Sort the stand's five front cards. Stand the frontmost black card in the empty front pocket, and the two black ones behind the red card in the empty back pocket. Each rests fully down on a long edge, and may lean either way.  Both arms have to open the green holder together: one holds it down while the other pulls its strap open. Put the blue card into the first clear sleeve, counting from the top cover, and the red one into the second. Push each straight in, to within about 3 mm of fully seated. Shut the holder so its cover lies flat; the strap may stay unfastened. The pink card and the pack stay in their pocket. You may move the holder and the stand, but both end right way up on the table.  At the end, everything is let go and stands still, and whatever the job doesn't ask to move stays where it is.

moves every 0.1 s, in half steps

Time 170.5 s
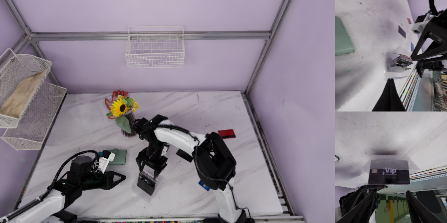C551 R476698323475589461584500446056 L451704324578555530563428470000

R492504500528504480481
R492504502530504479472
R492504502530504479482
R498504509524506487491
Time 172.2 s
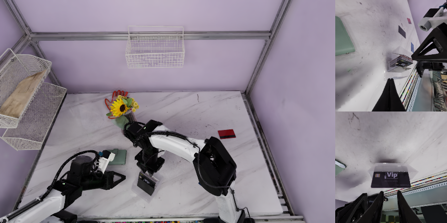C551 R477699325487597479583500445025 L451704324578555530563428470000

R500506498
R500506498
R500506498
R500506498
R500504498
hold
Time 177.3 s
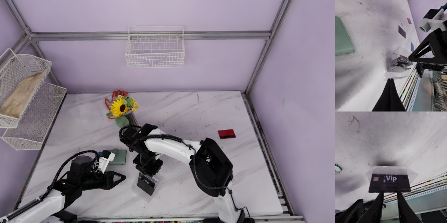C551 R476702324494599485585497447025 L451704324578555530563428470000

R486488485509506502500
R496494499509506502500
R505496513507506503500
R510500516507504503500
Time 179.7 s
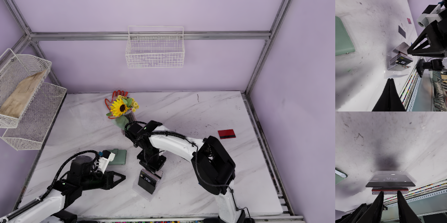C551 R480702330493599487584499445025 L451704324578555530563428470000

R506496509
R506496509
R504496507
R504494509
R504494507
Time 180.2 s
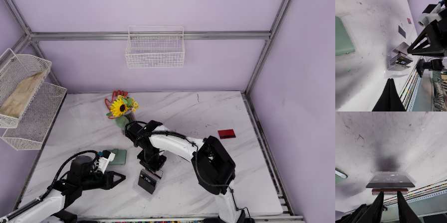C551 R480703330494599488584499445025 L451704324578555530563428470000

R503494505
R501494504
R500494500
R498494500
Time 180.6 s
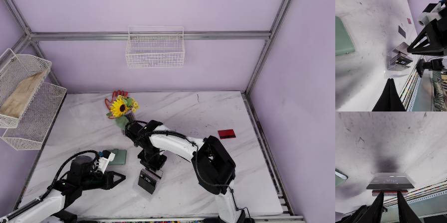C551 R481703331494599488584499445025 L451704324578555530563428470000

R498494500
R498494500
R498494500
R498496500
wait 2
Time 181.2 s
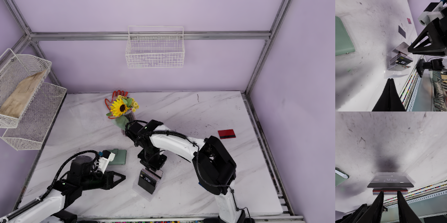C551 R481702331494599489584499445025 L451704324578555530563428470000

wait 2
R500494502503504497500
R503488503509506494500
R503488505516506490500
R506490507519506486500
R505496503521504483500
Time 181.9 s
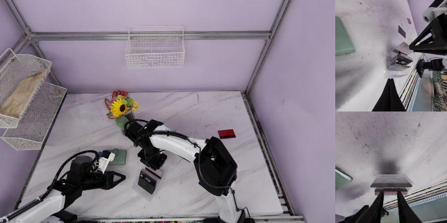C551 R481700333497600496583500444025 L451704324578555530563428470000

R505500503523502483500
R510504506523502483500
R510504508523504483500
R510504506519504486500
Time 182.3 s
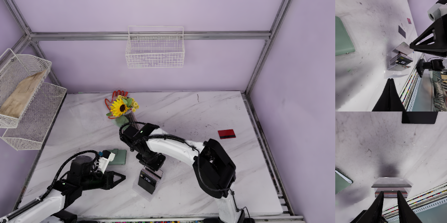C551 R482700334504600506583500444025 L451704324578555530563428470000

R507506505516504488500
R506506501510504492500
R506506499507502494500
R503508497503502495500
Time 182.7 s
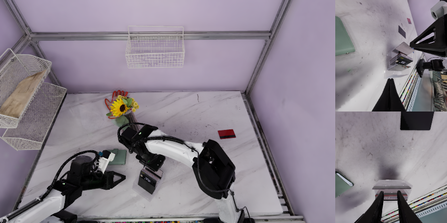C551 R483700335507599511582500443025 L451704324578555530563428470000

R503508495
R503508495
R503508495
R502506498
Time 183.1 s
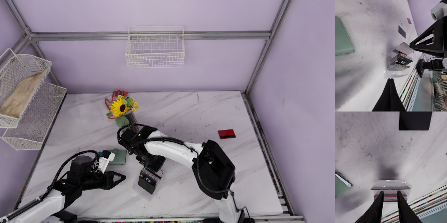C551 R483700334509599512582499443025 L451704324578555530563428470000

hold
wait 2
R500504502502500500500
R503506503503500497500
R503506505
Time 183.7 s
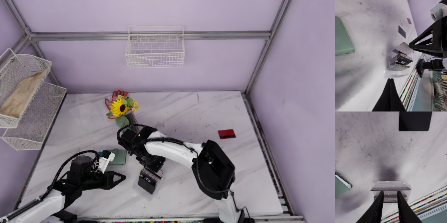C551 R483701334509599512582500443025 L451704324578555530563428470000

R503504505505500497500
R503506503
R502508502
R500506500
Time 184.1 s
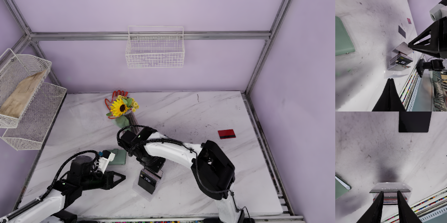C551 R483702335510598514582500443025 L451704324578555530563428470000

R498506500
R498504500
R500504498502500498500
R500504498
